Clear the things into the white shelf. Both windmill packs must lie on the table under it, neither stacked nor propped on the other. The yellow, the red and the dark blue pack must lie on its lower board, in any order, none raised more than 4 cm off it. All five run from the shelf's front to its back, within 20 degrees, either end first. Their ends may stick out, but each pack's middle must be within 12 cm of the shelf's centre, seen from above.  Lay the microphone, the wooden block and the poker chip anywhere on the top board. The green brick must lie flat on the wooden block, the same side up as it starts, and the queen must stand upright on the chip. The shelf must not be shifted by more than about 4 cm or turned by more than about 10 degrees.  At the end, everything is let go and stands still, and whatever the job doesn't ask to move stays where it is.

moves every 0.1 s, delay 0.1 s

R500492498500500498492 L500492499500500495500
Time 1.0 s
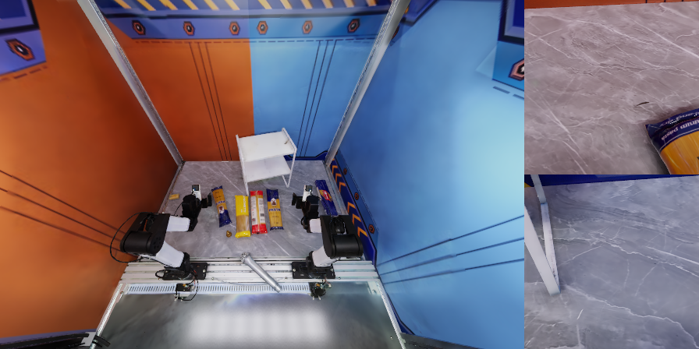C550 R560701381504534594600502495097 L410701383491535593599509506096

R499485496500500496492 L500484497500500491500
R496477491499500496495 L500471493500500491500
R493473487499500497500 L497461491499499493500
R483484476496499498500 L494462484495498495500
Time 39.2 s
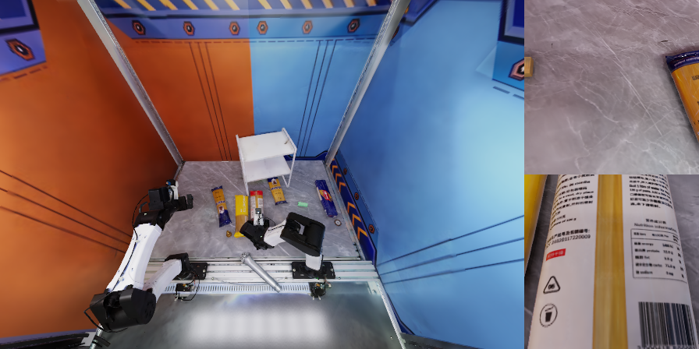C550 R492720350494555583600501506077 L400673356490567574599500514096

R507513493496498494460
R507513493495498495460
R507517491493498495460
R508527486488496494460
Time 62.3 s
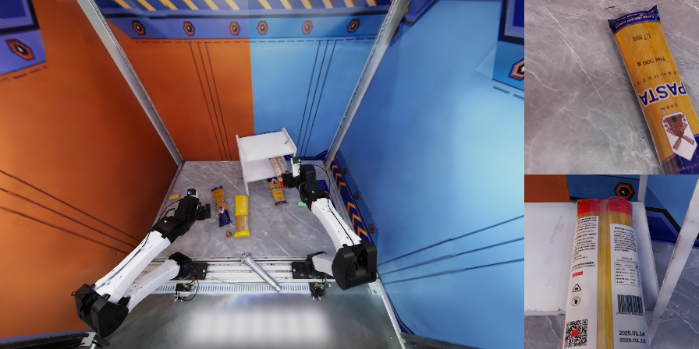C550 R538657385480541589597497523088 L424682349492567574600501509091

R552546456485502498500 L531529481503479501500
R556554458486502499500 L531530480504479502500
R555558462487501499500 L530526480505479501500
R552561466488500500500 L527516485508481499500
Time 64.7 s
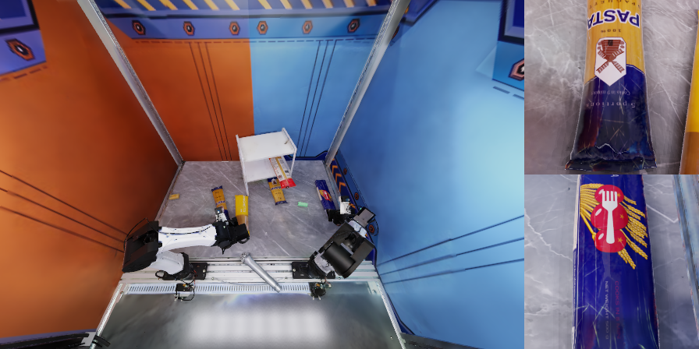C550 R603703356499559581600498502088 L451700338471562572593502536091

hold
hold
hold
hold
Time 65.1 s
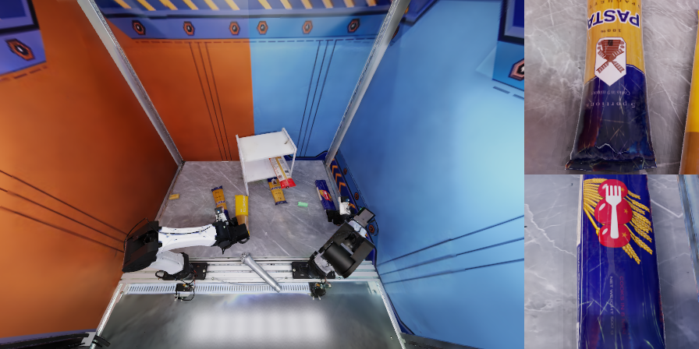C550 R602703356499560580600499502088 L451700338471562572593502536091

L498506508
L495511517
L490520529
L483529538499499501500
L485535541
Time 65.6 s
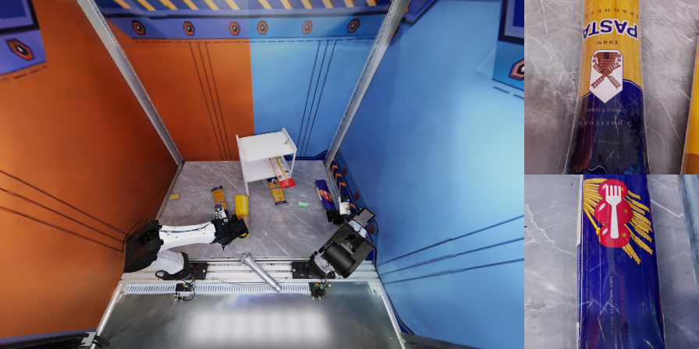C550 R602703356499560580600499502088 L448702344470562573593501537091

L490537541498503500500
L497536534499504499500
L500532527500505498500
L503528519500505497500
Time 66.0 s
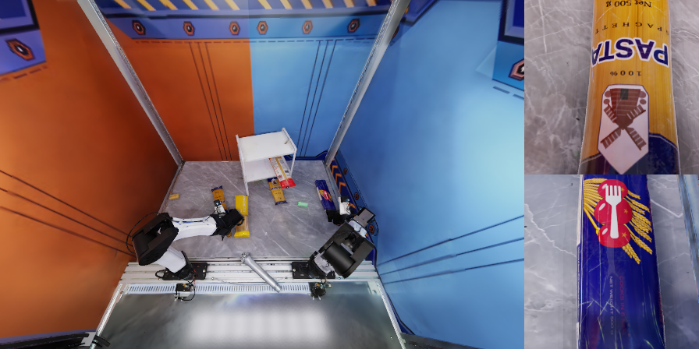C550 R602703356499560580600499502088 L442712355466563570592505540091

L502524514500504497500
L502521510500503497500
L501520507500502498500
L499519504
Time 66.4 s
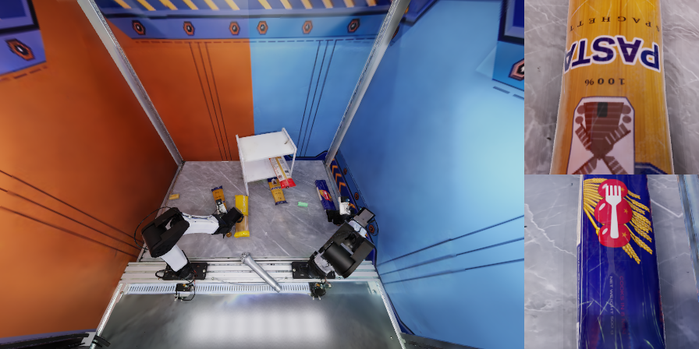C550 R602703356499560580600499502088 L443718360469562572593504537091

L498517502
L497513500
L497512499
L497511497
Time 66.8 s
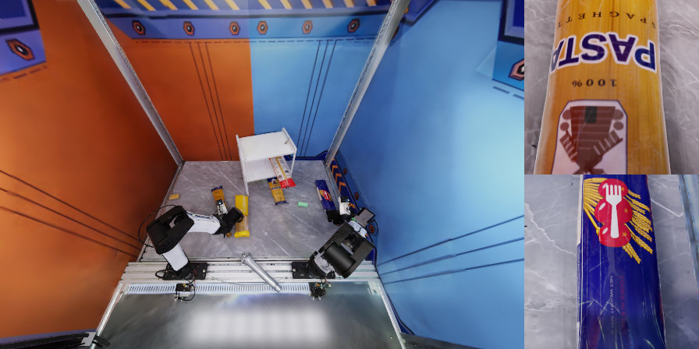C550 R602703356499560580600499502088 L443720361469562572593503537091

L497511497
L497511497
L497511497
L497510496
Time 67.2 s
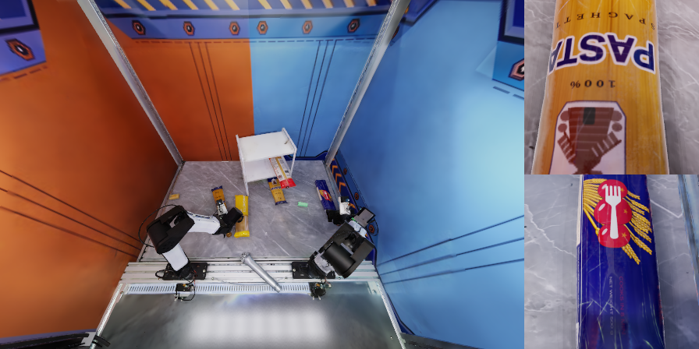C550 R602703356499559580600499502088 L443721362470561573593502537091

L497510496497501500500
L497509495496501501500
L497508495496501502500
L497508495496501502500
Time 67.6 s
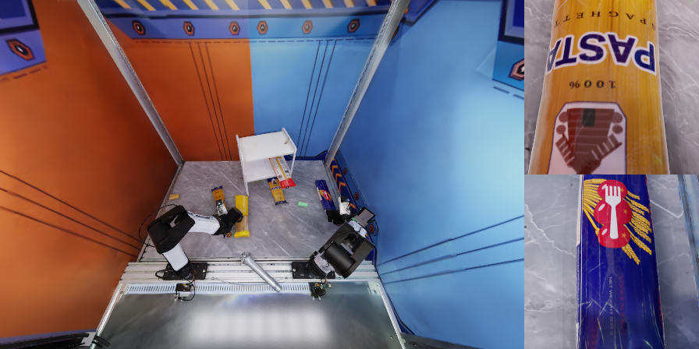C550 R602703356499559580600499502088 L443721362471561574593499537091

L497508495496501502500
L497507495496501502500
L497507495496501502500
L497507495496501502500
L497507495496501502500
L497507495496501502500
L496507495496501503500
L497507495496501502500
L497507495496501503481
L497507495496501503481
L496506494496501503490
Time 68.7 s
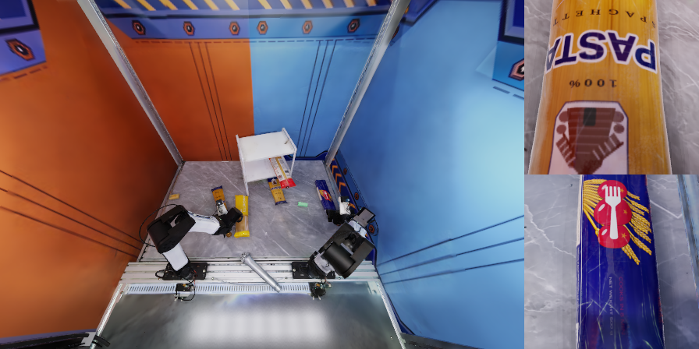C550 R602703356499559580600499502087 L443722362471561573593500537077

L497504495
L497504495
L498504496
L498503496
L498503496
L498503497
L498503497
L498503497
L498503497
L498502497
L498502497
L498502497
L498502497
L498502497
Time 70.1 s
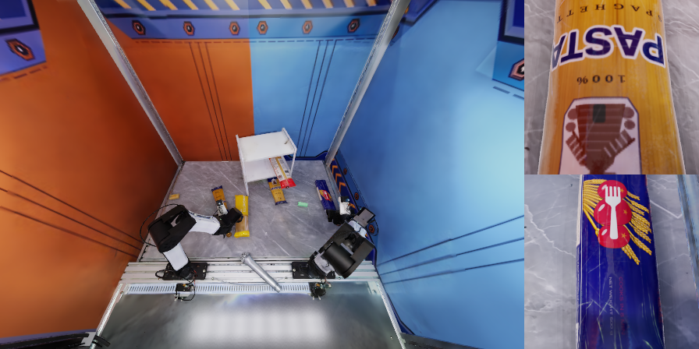C550 R602703356499559580600499502087 L443722362471562573593501537073

L498502497
L498502498
L499502498
L499502498
L499502498
L499502498
L499502498
L499502498
L499502498
L499502498
L499502498499500501460
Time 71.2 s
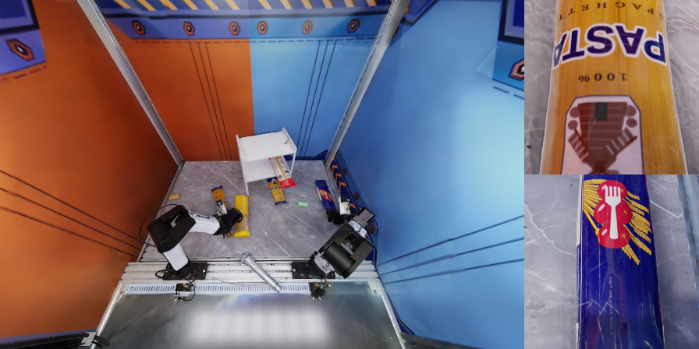C550 R602703356499559580600499502087 L443722362471562573593501537073

L499502498499500501460
L499502499499500501460
L499502499499500501460
L499502499499500501460
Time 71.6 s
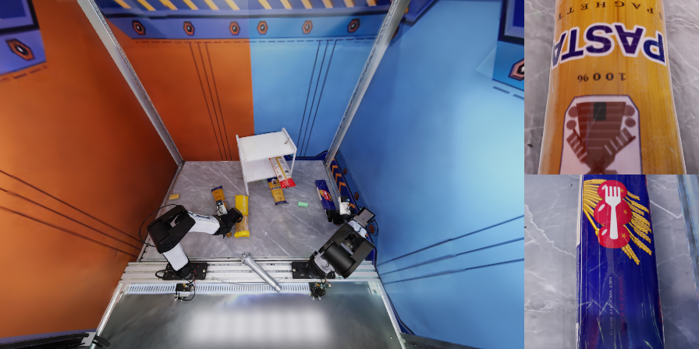C550 R602703356499559580600499502087 L443722361471562573593501537065

L499502499499500501460
L499502499
L499502499
L500491503503499500490
L500479507506498500490
L501466509510498500490
L503453514514497499490
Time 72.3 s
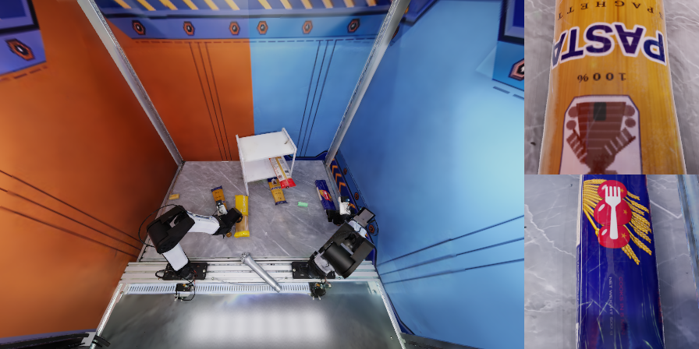C550 R602703356499559580600499502087 L442722361470563572593502536065

L507441514516498498490
L513431515518499497490
L522424513521500495490
L530419512524502494490
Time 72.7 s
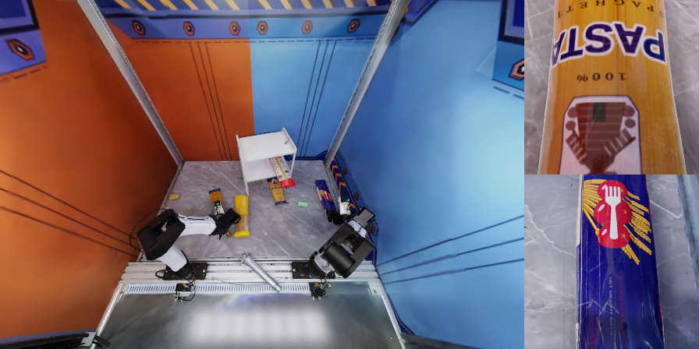C550 R602703356499559580600499502087 L439719355468568566594511534065

L544419507526503492490
L551421501527503490490
L557428494527503490490
L558433490528503489490
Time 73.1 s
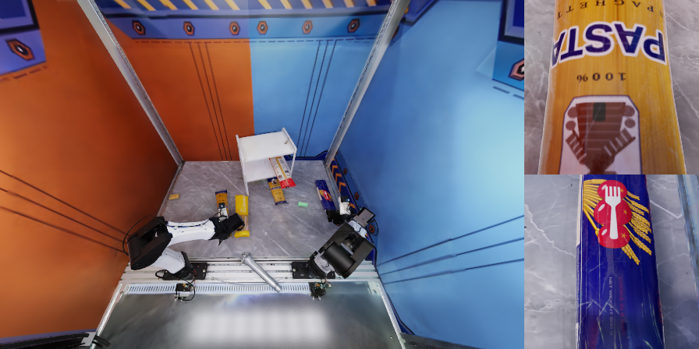C550 R602703356499559580600499502087 L449712345477570568597513520065

L561437492529503488490
L564441494529503487490
L568446503528504486490
L572447510528505484490
